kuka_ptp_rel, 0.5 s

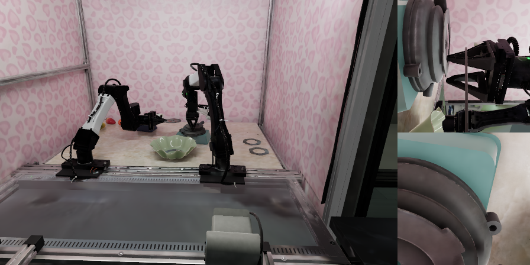R joints 26 116 97 -69 2 114, 356 -140 96, 2 -2 -100, -100 -3 -2, 41. L joints -15 137 66 80 80 -100, 396 27 112, -7 -100 2, 2 2 100, 2. Camera -998 -292 536, 94 8 -33, 9 -100 0

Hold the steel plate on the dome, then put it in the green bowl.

R: PTP_REL {A1 0.12, A2 0.89, A3 -0.47, A4 -0.36, A5 -0.16, A6 -0.55}
R: GRIP(26.2)
L: GRIP(0.0)
